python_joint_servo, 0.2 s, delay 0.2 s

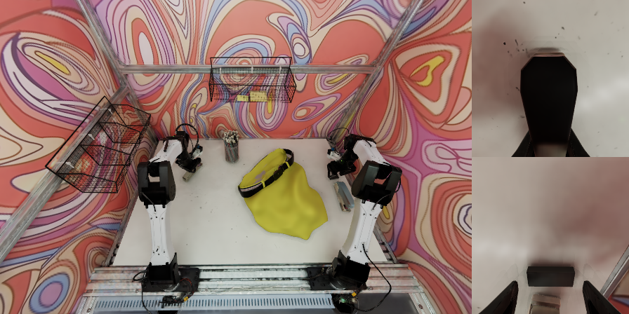R joints -20 142 125 -73 0 -30, 450 -469 29, -1 -1 -100, 17 -99 0, 66. L joints 1 136 114 -62 5 33, 487 304 33, 11 -8 -99, -52 -85 1, 26. Camera -55 64 795, 64 0 -77, -1 -100 0
right.servo_j([-0.349, 2.481, 2.180, -1.279, 0.005, -0.523])
right.gripper.move(0.066)
left.servo_j([0.020, 2.371, 1.992, -1.077, 0.090, 0.571])
left.gripper.move(0.026)

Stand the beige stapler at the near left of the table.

right.servo_j([-0.363, 2.210, 2.010, -1.223, -0.095, -0.538])
right.gripper.move(0.067)
left.servo_j([0.040, 2.190, 1.827, -1.107, 0.128, 0.883])
left.gripper.move(0.000)
